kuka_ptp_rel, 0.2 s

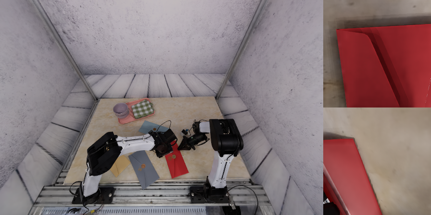R joints 2 116 56 -48 -48 -6, 256 -176 14, -20 73 -65, -10 -68 -73, 0. L joints -59 121 82 -34 4 -76, 229 -89 20, 10 -27 -96, 28 -92 29, 45. Camera -61 -59 802, 66 0 -75, 0 -100 -1

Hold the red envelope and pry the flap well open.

R: PTP_REL {A1 0.07, A2 -0.12, A3 0.01, A4 -0.03, A5 0.27, A6 0.10}
L: PTP_REL {A1 0.97, A2 -4.98, A3 -10.21, A4 12.81, A5 2.40, A6 -0.09}
L: GRIP(40.1)
